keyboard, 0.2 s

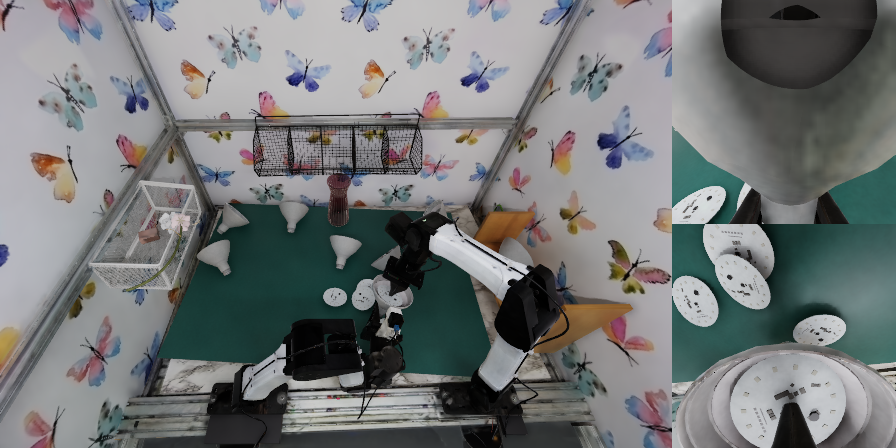R 164 721 386, -28 94 -20, 89 17 -43, 0. L 141 788 364, 14 2 99, 96 26 -14, 34. Camera 885, 0 75 66, 100 -1 0

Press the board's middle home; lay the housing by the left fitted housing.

R> a1 f3 s1 L> x34
